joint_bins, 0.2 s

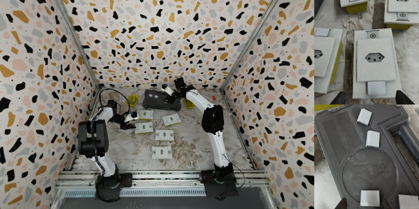R joints 21 139 125 -44 -23 -27, 533 -31 105, 33 54 -78, 82 -57 -4, 40. L joints 4 102 67 -52 47 91, 326 205 99, 8 -73 -67, -100 -6 -6, 55. Camera -114 93 882, 61 -5 -79, -4 -100 3

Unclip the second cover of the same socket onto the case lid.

141 112 93 154 120 159 0 128 128 128 127 127 128 150
